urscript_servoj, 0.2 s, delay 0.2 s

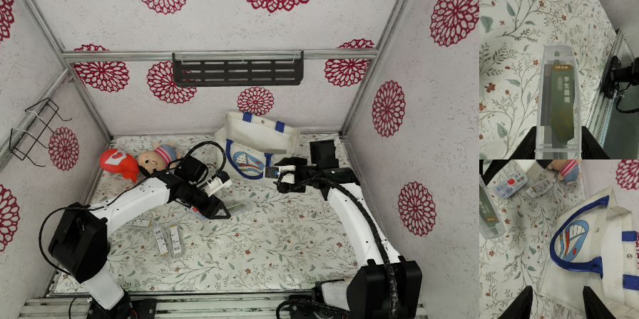R joints 4 76 67 -41 -33 -78, 339 -184 243, 52 59 -62, 81 -10 58, 52. L joints -35 100 73 -40 40 3, 258 -6 142, -11 -70 -71, -69 -46 56, 40. Camera -128 -56 892, 63 -1 -77, -2 -100 -1
servoj([0.0722, 1.3250, 1.1739, -0.7170, -0.5835, -1.3579]) # right
rq_move(112) # right
servoj([-0.6125, 1.7432, 1.2662, -0.6968, 0.6977, 0.0545]) # left
rq_move(144) # left

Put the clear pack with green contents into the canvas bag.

servoj([0.3819, 0.9875, 0.7809, -0.4293, -0.3538, -1.6925]) # right
rq_move(113) # right
servoj([-0.4990, 1.7254, 1.2158, -0.5182, 1.0262, 0.4221]) # left
rq_move(255) # left
